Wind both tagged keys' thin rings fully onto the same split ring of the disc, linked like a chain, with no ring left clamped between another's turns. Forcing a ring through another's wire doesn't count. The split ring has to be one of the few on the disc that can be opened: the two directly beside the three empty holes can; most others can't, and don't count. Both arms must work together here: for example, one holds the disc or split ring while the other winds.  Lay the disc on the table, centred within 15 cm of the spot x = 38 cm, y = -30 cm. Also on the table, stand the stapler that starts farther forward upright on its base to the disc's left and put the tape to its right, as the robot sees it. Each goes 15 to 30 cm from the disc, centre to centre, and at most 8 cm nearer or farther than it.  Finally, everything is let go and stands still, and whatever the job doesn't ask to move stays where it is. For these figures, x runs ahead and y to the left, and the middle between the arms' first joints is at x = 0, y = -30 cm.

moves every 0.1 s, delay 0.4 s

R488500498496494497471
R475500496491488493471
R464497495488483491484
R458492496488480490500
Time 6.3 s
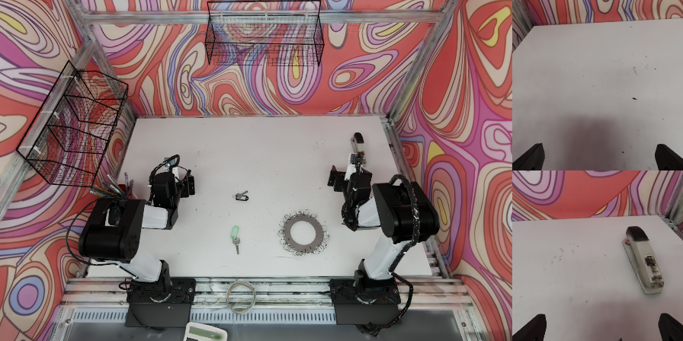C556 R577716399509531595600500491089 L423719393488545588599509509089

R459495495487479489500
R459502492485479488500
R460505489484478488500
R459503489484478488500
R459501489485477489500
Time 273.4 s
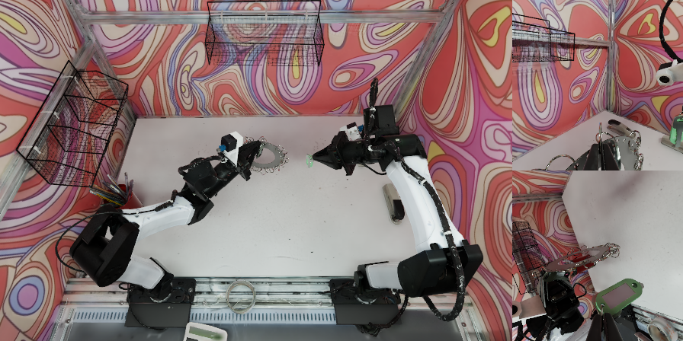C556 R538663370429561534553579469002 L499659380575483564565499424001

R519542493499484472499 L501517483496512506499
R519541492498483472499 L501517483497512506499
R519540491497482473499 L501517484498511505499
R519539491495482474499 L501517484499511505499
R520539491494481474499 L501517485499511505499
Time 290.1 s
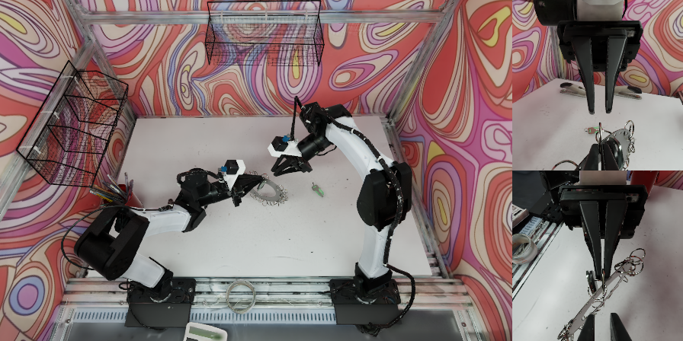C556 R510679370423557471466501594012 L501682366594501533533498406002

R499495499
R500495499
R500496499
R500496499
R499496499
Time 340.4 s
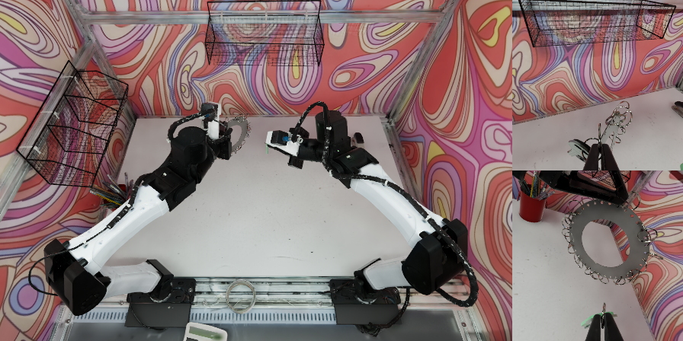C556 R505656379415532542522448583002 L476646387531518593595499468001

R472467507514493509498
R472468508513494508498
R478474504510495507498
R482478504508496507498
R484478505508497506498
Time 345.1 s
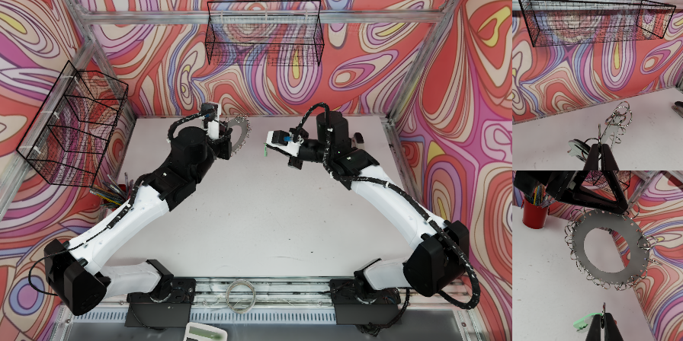C556 R506657378416534542524454586002 L476646387531518593595499468001

R535535490477518490498
R536534490477518490498
R536534489477518489498
R536534488478518489498
R535533488478519489498
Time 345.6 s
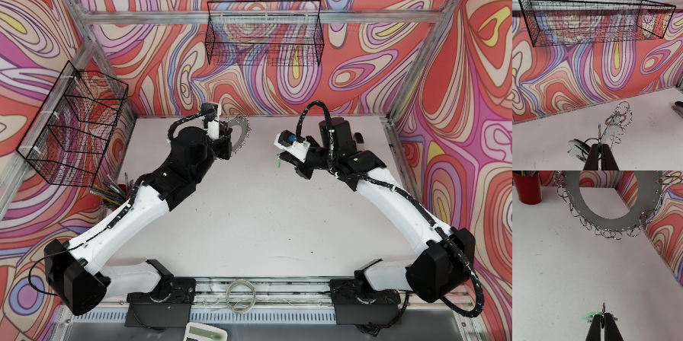C556 R516668376428553545538476589002 L476646387531518593595499468001

R535533488478519489498
R536534488478519488498
R536536489478518487498
R536536488478518487498
R534532488480517487498
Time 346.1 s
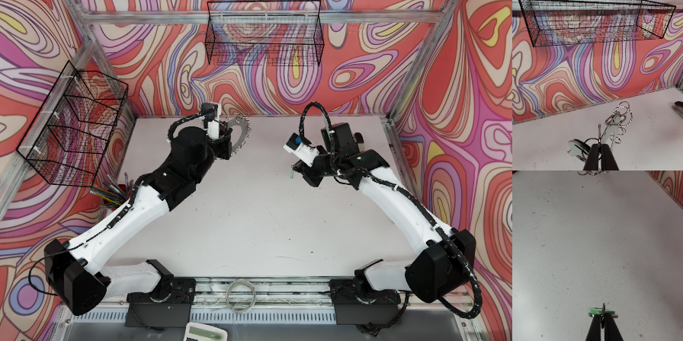C556 R527679373444571542554493584002 L476646387531518593595499468001

R531527488482515488498
R527522489485513489498
R521514491489509492498
R519510492491508493498
R517509492492507494498
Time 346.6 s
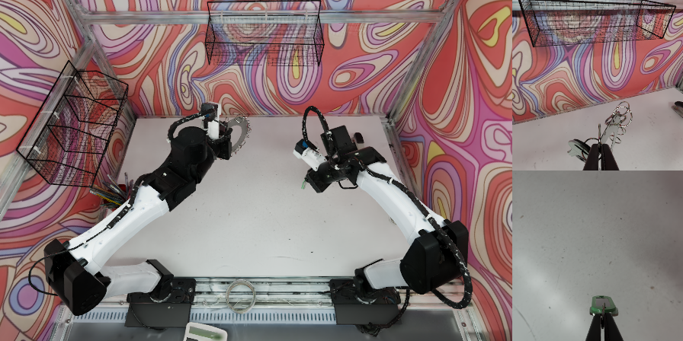C556 R537692371462587533571504571002 L476646387531518593595499468001

R516509492492506494498
R515509492492506494498
R515508492492505494498
R515508492493505494498
R515507493493505494498
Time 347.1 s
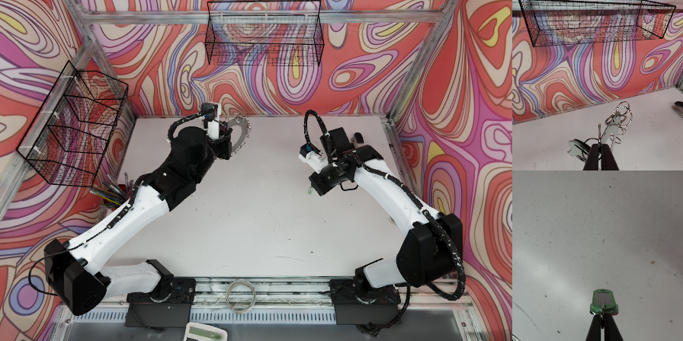C556 R542697369472592526578506562002 L476646387531518593595499468001

R514505493494504495498
R512504493494503496498
R510501493496502497498
R508500493496501497499
R508500493496501497498
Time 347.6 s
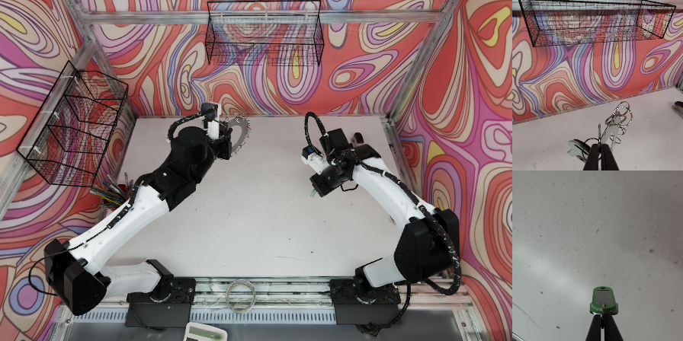C556 R545700368477595523582506558002 L476646387531518593595499468001

R508500493497501497499
R506500495497500498499
R504500496
R502500498
hold
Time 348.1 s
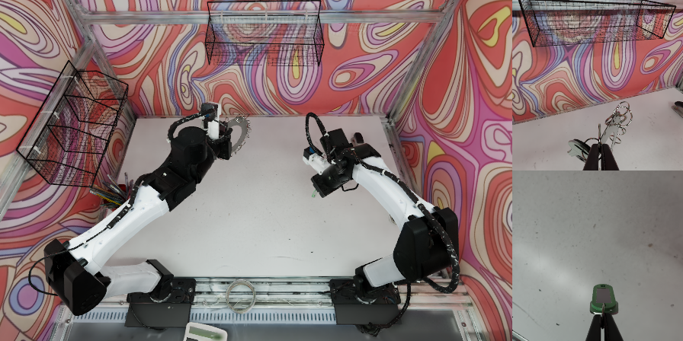C556 R546701368479595521583506556002 L476646387531518593595499468001

hold
hold
hold
R509510498495505496499
R517519496490509492499
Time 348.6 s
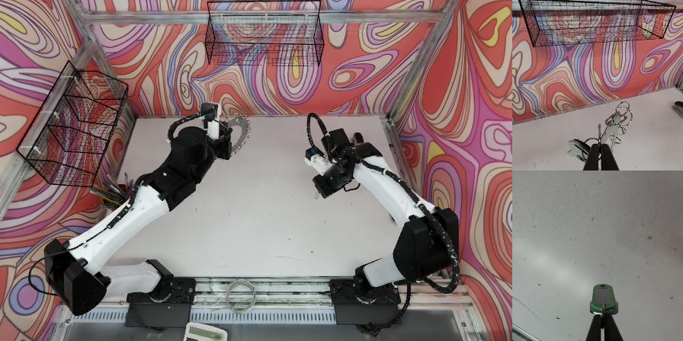C556 R548701366480596519583506555002 L476646387531518593595499468001

R525528494486514488499
R528530492484516487499
R525531496486515487499
R521532500487514488499
R512529507491510491499
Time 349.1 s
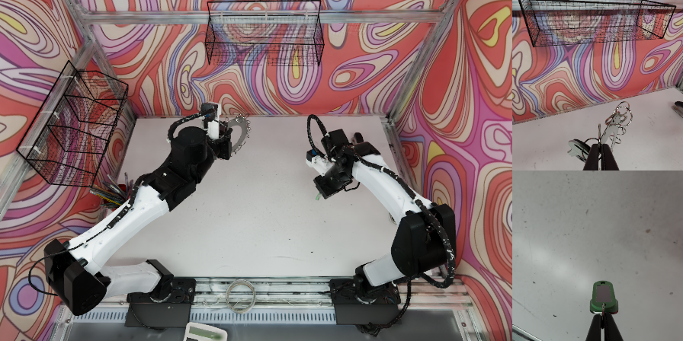C556 R550704366485598514585506552002 L476646387531518593595499468001

R505525513495507494499
R498517518499505497499
R495511522501504499499
R493508523502503499499
R492506522
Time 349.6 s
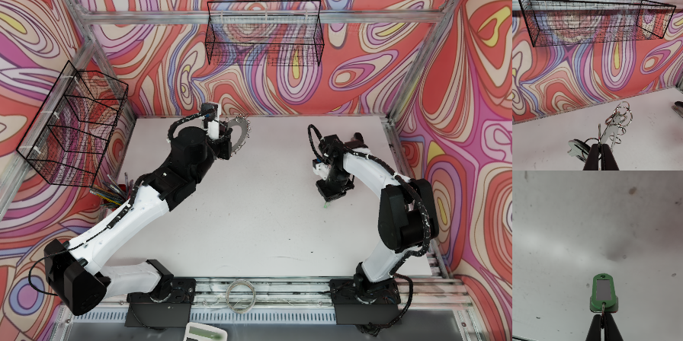C556 R558717366500600496592501538002 L476646387531518593595499468001

R492508520
R493509519
R492511518
R492513517
R492516516
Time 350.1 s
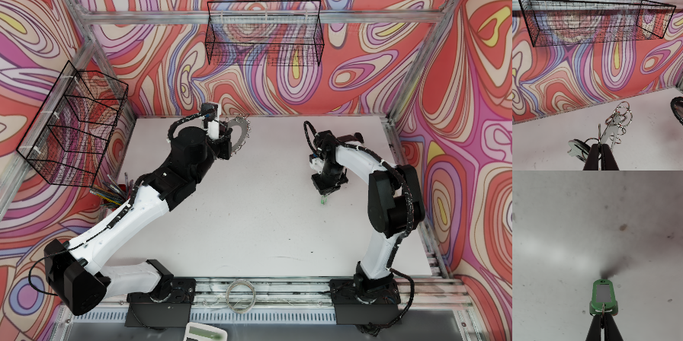C556 R556721375501600497593500536002 L476646387531518593595499468001

R491516516
R491515515
R492514513
R493512509
R494510507
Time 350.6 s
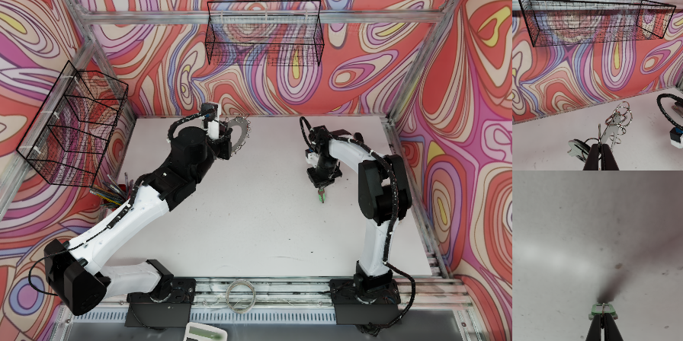C556 R554726384501600497594500535002 L476646387531518593595499468001

R494509505
R494509504
R494508502
R495508502
R495508502
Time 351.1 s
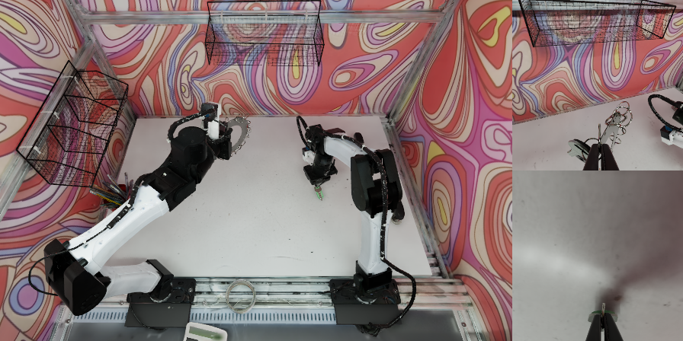C556 R552730389501600497594500535002 L476646387531518593595499468001

R495507502
R495506501
R495504500
R496503499
R496503498
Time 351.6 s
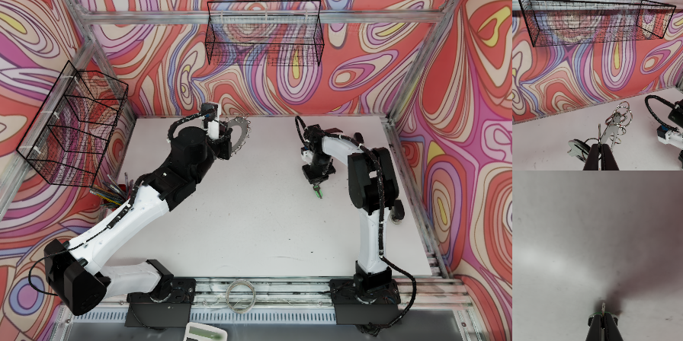C556 R551732391501600497594500535002 L476646387531518593595499468001

R497504497
R497504497
R497503497
R499503498
R500502498
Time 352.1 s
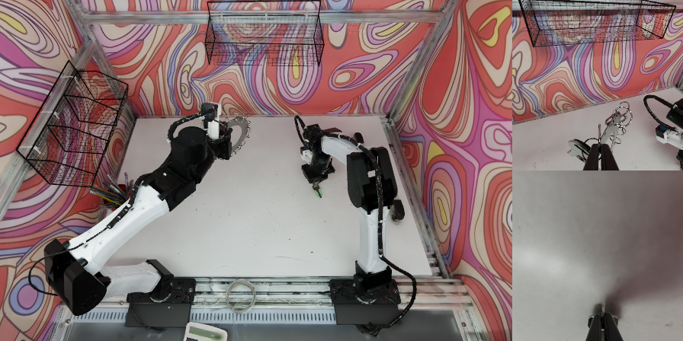C556 R551733392501600498594500535002 L476646387531518593595499468001

R500502498
R500502498
R500502498
R500502498
R500502498
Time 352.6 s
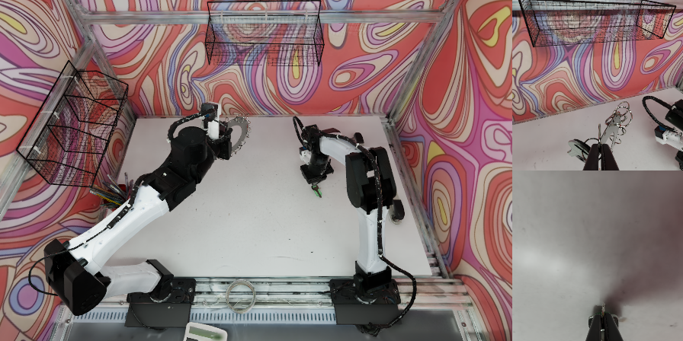C556 R550733392502600498594499534002 L476646387531518593595499468001

R500502498
R501502498
R501502498
R501502499
R501502498499500500514
R501502499499500500506
R501502499
R500497500
R501497500
R501497500
R501497500
R500497500
R500497500
